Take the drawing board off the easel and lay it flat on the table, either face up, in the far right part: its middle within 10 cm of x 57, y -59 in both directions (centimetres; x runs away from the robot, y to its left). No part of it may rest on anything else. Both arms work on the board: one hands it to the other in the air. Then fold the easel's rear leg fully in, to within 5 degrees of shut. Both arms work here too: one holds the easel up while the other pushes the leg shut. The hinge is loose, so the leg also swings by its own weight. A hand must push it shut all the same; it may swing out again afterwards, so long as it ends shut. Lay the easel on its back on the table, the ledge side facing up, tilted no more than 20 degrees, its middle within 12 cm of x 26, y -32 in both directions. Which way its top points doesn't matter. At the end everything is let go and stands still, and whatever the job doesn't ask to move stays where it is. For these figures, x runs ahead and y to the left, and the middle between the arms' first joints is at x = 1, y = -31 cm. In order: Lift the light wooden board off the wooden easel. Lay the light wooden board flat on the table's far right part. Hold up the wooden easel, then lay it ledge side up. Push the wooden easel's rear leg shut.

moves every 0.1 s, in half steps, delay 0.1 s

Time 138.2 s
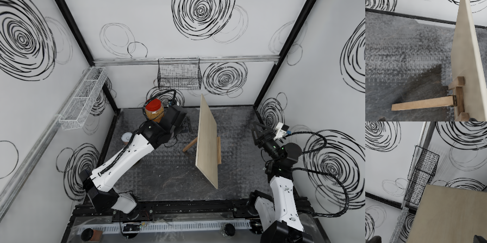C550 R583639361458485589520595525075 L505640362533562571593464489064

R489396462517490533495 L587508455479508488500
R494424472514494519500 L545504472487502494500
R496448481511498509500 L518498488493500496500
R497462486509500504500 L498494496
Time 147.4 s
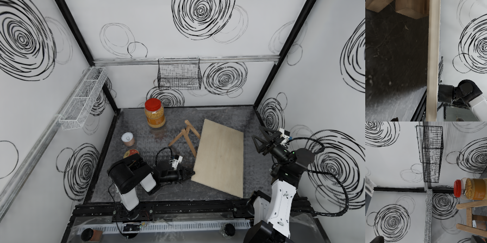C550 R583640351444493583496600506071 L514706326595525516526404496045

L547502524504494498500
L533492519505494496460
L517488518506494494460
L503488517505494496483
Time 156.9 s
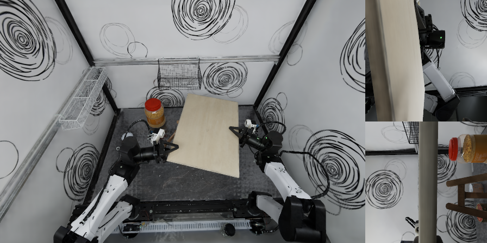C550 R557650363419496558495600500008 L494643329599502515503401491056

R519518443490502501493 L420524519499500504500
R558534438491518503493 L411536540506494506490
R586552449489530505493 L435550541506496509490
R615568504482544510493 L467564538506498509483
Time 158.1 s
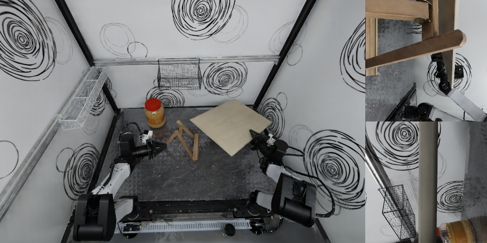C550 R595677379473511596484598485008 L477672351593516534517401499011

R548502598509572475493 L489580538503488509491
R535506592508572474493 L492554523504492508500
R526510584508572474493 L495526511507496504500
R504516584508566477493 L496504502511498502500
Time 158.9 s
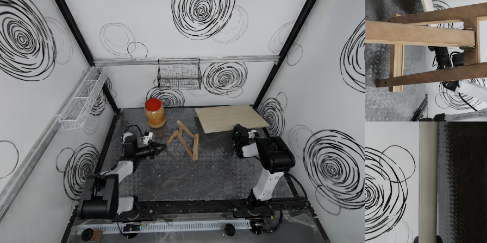C550 R591701407525526593500596474008 L476683357589520540522402501000

R513534520517518497493 L499504497
R514526504514512500493
R511540498507510500493
R508532498503508499493
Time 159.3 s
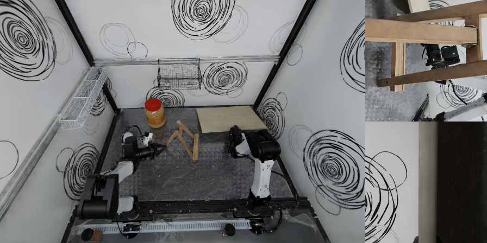C550 R591709411532521592501597477008 L476684357589520540522402499000

R507524497500506500493
R506518494498506499493
R506518494497506501493
R506518494497506501493
R506518494496506499493
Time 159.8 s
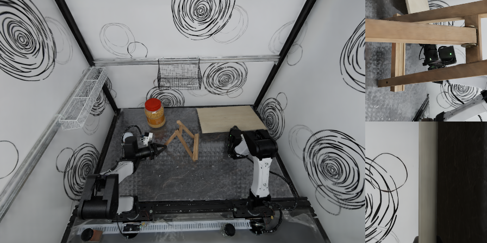C550 R591710411533519592501598479008 L476684357589520540522402499000

R506516494
R505514496
R505514496
R503514495
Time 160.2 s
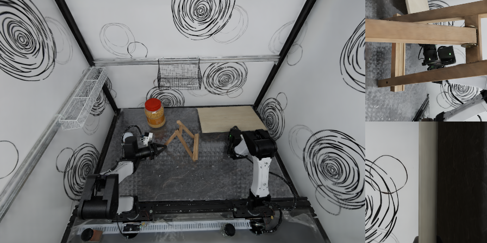C550 R592711411534519592500598480008 L476684357589520540522402499000

R502514497
R502512497
R502512497
R502512497
R502512497
R502512497
R501512496
R499512497
R499512497
R502512497
R502510497
R499510497
R499510497
R501530491484500499514
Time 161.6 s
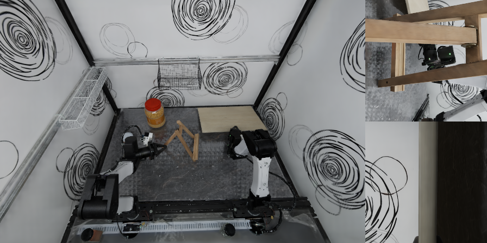C550 R592711411535519592500598480008 L476684357589520540522402499000

R502548487471500497513
R502548482454498496526
R499518487454496496516
R497504491446496498525
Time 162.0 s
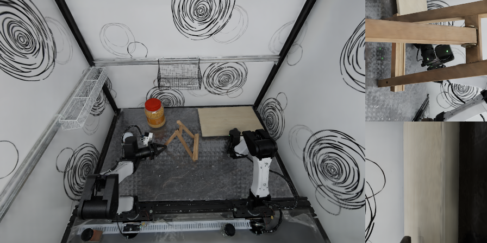C550 R593719408537536586501592461035 L476684357589520540522402499000

R492494497443494499517
R491492503447492501521
R488492507451492501513
R488490511465492503507
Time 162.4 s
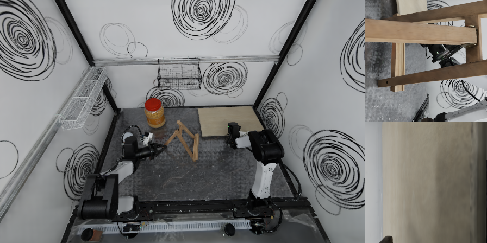C550 R593717410539553576501582442060 L476684357589520540522402499000

R487488513475492505500
R489484488488492507500
R489480466498490506500
R484468449506482502500
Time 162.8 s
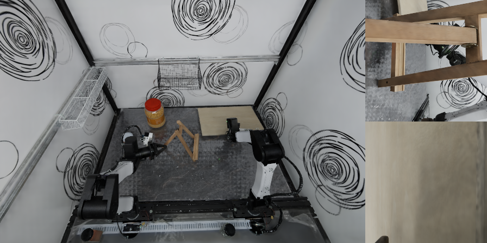C550 R593717410540563567502572431063 L476684357589520540522402499000

R478456442511476498500
R457436467520458487500
R438418493530442479500
R417402513538428475500
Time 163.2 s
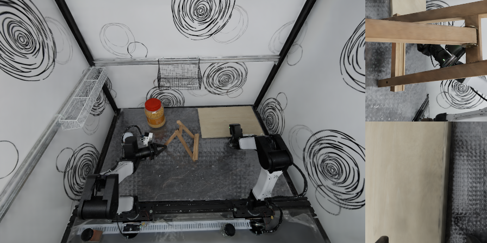C550 R593717397537564567510569429064 L476684357589520540522402499000

R408388523544422474500
R408380528546420473500
R404376526548418471500
R403378520549418470500
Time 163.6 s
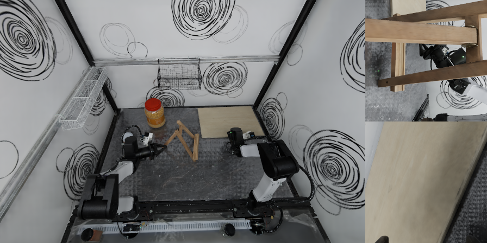C550 R585711395521555581539571441064 L476684357589520540522402499000

R400380513549416470500
R401380509549416470500
R401380504549414470500
R403376501550416471500
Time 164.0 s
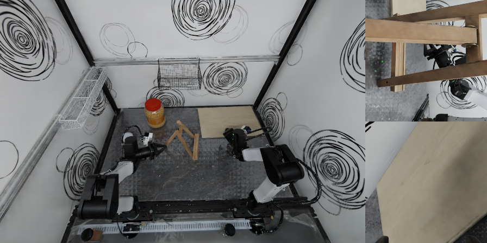C550 R574703395498545589565568467064 L476684357589520540522402499000

R405376495551416469500
R410382491553416470500
R412384488553418470500
R411388489553418470500
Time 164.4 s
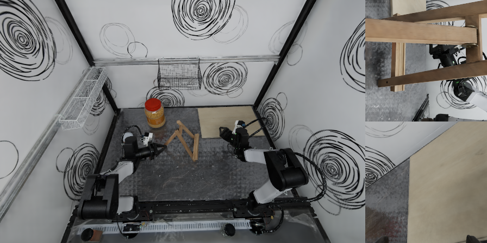C550 R564696394472538588580560499064 L476684357589520540522402499000

R407386489556416470500
R408392487556416470500
R409406481556416470500
R410426477551418469500
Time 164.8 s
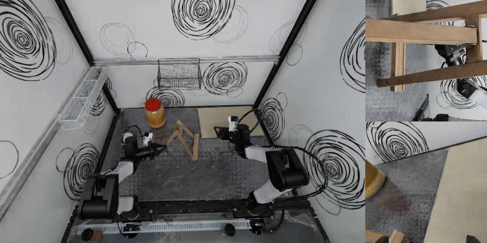C550 R553689393448532579581547534064 L476684357589520540522402499000

R411444475549418470500
R409462471544418469500
R408472468541416470500
R406474464541416470500
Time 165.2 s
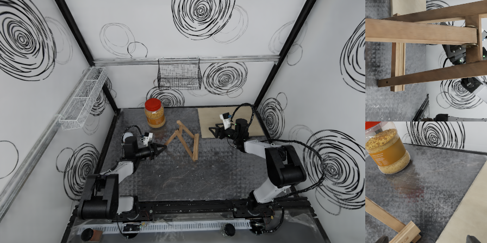C550 R544686393430533563571529564064 L476684357589520540522402499000

R405474459540414471500
R409476457539414473500
R412478456538416475500
R414474463538420479500
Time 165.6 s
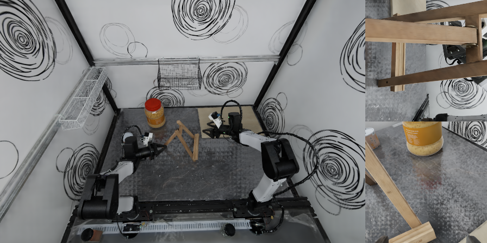C550 R532686391418541540547510588064 L476684357589520540522402499000

R416470464535424483500
R424464474533434490500
R434458480528444497500
R456462480521460504500
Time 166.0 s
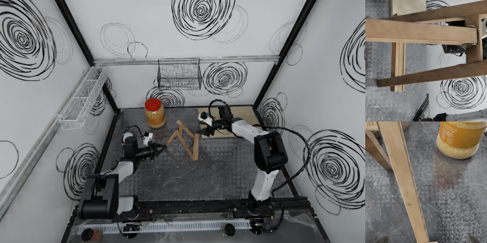C550 R521685391415549520519494598064 L476684357589520540522402499000

R471466479515472510500
R481470478511478512500
R479464484512482515500
R480462487512482518500
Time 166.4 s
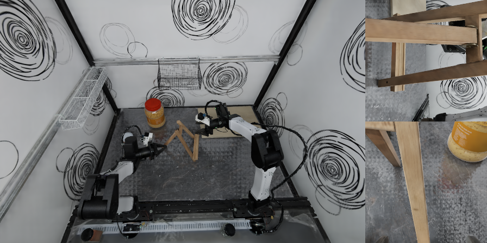C550 R519686390416552514511491599064 L476684357589520540522402499000

R478460490512484518500
R479460491511486517500
R483466493510488514500
R488472497508492510500
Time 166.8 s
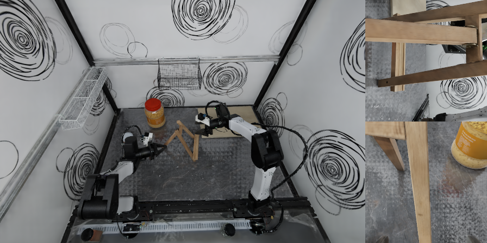C550 R518684388414549511507489599064 L476684357589520540522402499000

R494480498506496506500
R497488501
R500492500
R500496500
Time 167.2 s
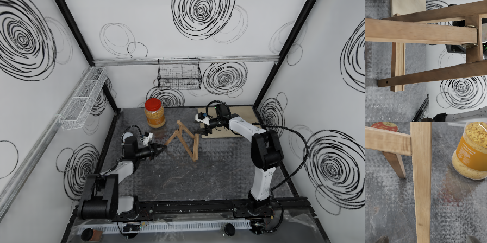C550 R516682388411545510504487599064 L476684357589520540522402499000

hold
hold
hold
R502496501
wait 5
R484516506502504501500
R465536513505506503500
R450556510503504502494
R445576507498504499494
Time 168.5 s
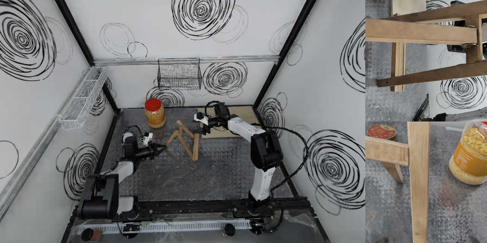C550 R513681389411543512505483599063 L476684357589520540522402499000

R451582509493502496493
R458590509489502495500
R478576507489504495460
R492558509493504496460
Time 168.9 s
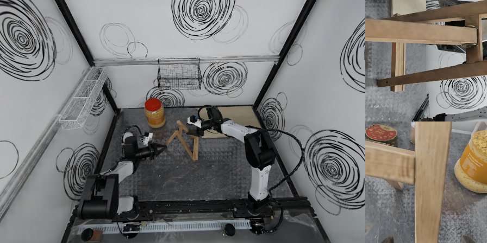C550 R504687388410543510503483599046 L476684357589520540522402499000

R502544508495504497463
R506542506495504497482
R506544506496504495482
R504544505496502495483
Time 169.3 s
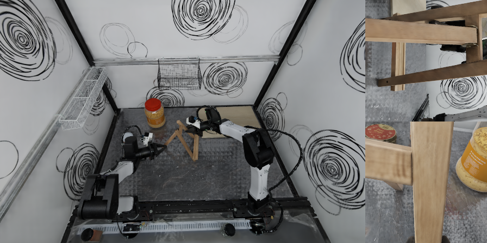C550 R503688388410543510504485599018 L476684357589520540522402499000

R504542505496502495490
R507520507494506494490
R512496508494510491490
R529478485495518489490
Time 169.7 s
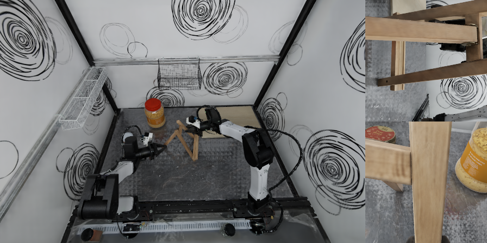C550 R503688389410542511505485599018 L476684357589520540522402499000

R548462464494528487490
R571464432492538483490
R583466411489542483490
R585474400488542485490
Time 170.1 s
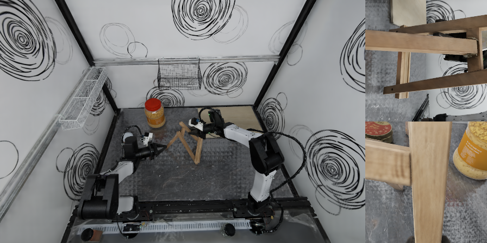C550 R510686382414547520515486598019 L476684357589520540522402499000

R582478401487542487490
R578478400489540488490
R576476399489536491490
R563474412493530493490
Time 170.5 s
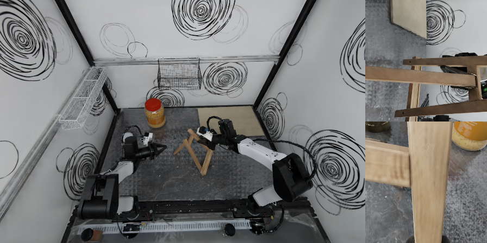C550 R523684366423554534532486594019 L476684357589520540522402499000

R549470425497522498490
R530474455497514501490
R515476477498508503490
R504478491497506505490
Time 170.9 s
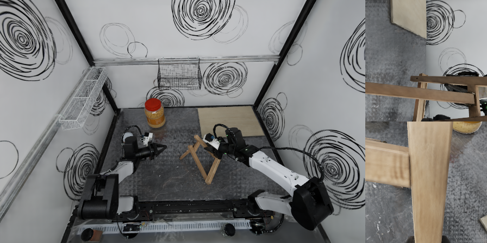C550 R530683356429558541540485590018 L476684357589520540522402499000

R500478493498504506490
R500476493
R500476493
R500476493
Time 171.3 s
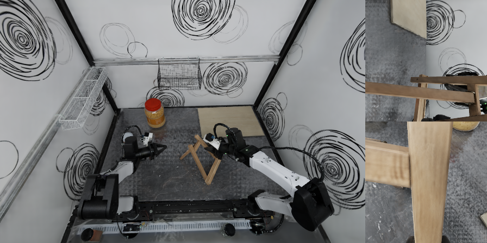C550 R531683355430558542542487590018 L476684357589520540522402499000

R497478493
R495480497
R494484501
R496488502
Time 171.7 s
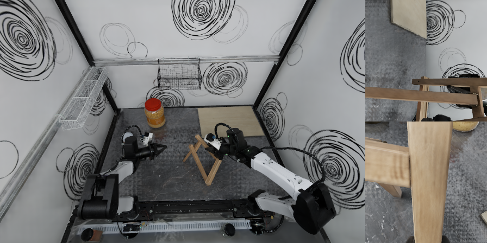C550 R531682354430558542543488589018 L476684357589520540522402499000

R496490502
R496490502
R496490502
R496490502
R496490502
R496492502
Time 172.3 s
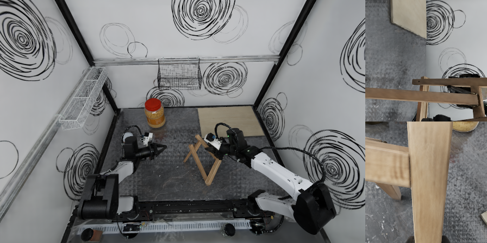C550 R531681354430557542543488589019 L476684357589520540522402499000

R497494501
R497496501
hold
hold
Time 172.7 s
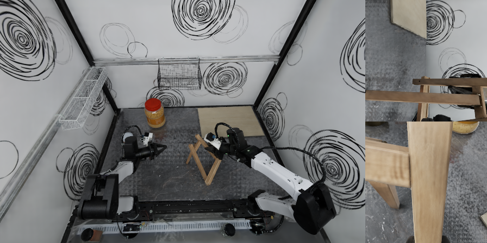C550 R530681354429557542543488589018 L476684357589520540522402499000

hold
hold
hold
hold
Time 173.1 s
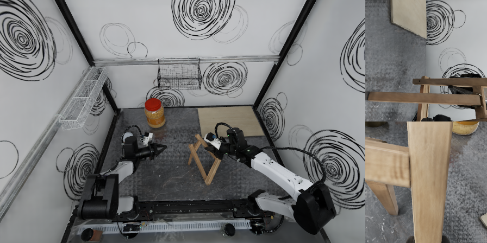C550 R530680354429556542543487589018 L476684357589520540522402499000

hold
hold
hold
hold
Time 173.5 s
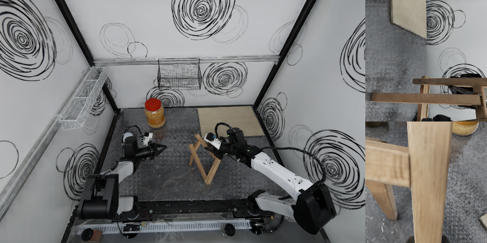C550 R530680354429556542543487589018 L476684357589520540522402499000

hold
R501494498498500499490 L529502507507498500500
R502486497497500498490 L558506514513498499500
R502476497498500499490 L593524508511502498500
R502474497 L609534505507506497500
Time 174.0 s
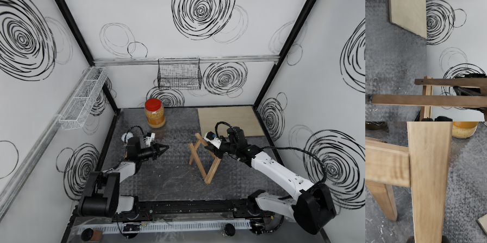C550 R530677355428555543543486589018 L484687356590520538522403498000

R504488493 L607534501507504497500
R505500492 L603526501507502497500
R507512490493500496490 L592518496507496497500
R507516490493500496490 L582512492507494497500
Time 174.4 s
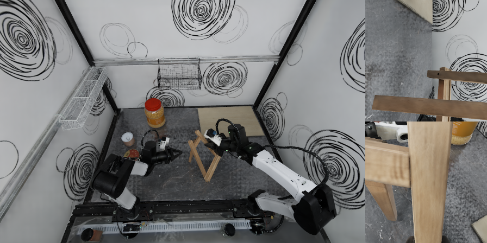C550 R530674356428555543543486589018 L501697352592523531524403500000

R505514492 L574504489507492497500
R504510493 L568502485505492496500
R503508495 L566494479504492498500
R502506497 L569488476504494498500
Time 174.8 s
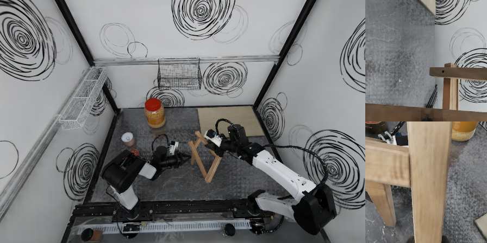C550 R530675355429556542543487589018 L512699347592524530525403499000

R501504498 L564480480504494498500
R500504500 L558474485505494496500
R502504501 L550468493505492496500
R502504501 L545468494503494495500
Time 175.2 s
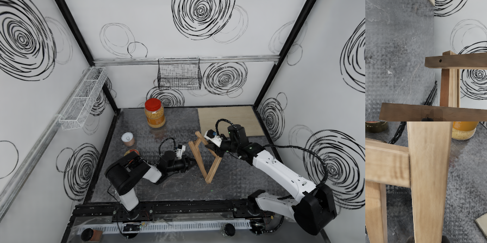C550 R530675355429556542543487590018 L521699341593524529526403498000

R500504500 L544462491503496495500
R500504500 L545454489504498493500
R502504501 L535458494504498493500
R500504500 L522466500504498493500
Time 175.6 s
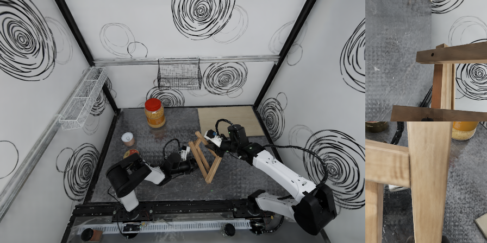C550 R530675355429556542543487590018 L528696338593524528526403497000

R500504500 L510476507503498495500
L508478505503498495500
R500504500 L509478504503498495500
L509476504504498493500
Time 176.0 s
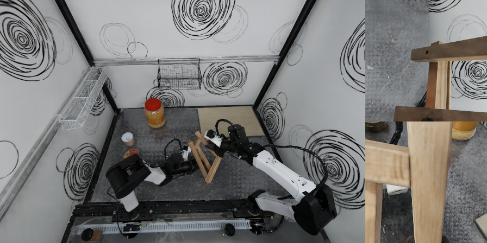C550 R530675355429556542543487590018 L528696338593524529526403498000

L508478505504500493500
L507480504503500495500
L506486502
L503490499
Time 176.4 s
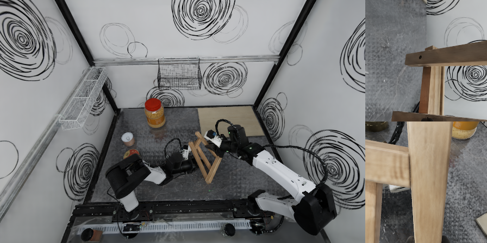C550 R530675354429557542543487590018 L529693339593522530524403497000

L501496498
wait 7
R498512506503500502490 L503504499505500496500
R496524509508500503490 L503512502508500491500
R497544508506500502490 L504532501508502491500
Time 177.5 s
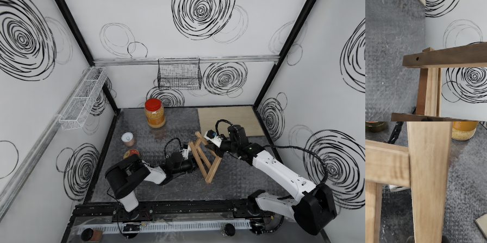C550 R530676355429556542543487589018 L529694339592522532524403497000

R498554506 L505544496508504491500
R499558504500500500490 L504548491506506494500
R499560502498500499490 L502550482502510497500
R499538502 L471538471500512500500
